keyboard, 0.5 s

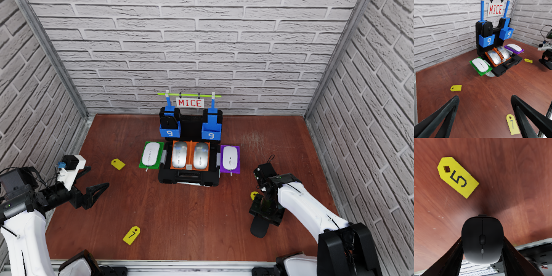R 213 821 307, 0 100 1, 89 1 -45, 56. L -335 637 358, 57 40 72, 78 0 -62, 91. Camera 881, 1 77 63, 100 -2 0

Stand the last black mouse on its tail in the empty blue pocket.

R> x6
